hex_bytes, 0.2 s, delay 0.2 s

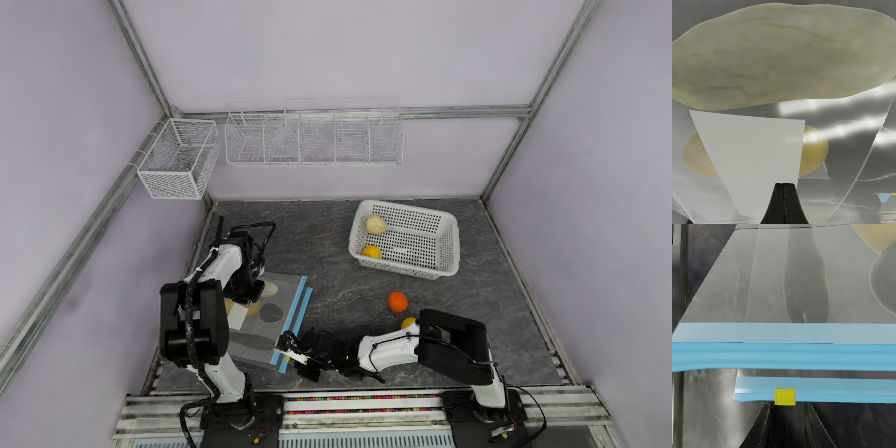R -116 872 238, -71 68 17, 24 0 97, 25. L -261 821 379, -6 99 -11, 97 3 -24, 0. Camera 886, 0 77 64, 100 0 0

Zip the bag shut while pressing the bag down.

7FD8017F57F7808804E9B800800800800800800FFF
